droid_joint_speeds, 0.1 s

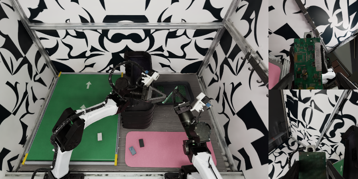R joints 6 44 22 44 -14 74, 292 -230 370, 86 34 37, 46 -25 -85, 47. L joints -43 120 93 50 61 -79, 278 -181 359, -31 -94 17, -45 30 84, 72. Camera -104 -43 911, 61 -1 -79, -1 -100 1

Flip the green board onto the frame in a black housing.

[0.00, 0.00, 0.00, 0.00, 0.00, 0.00, 0.57, 0.00, 0.01, 0.01, 0.00, 0.00, 0.01, 0.21]
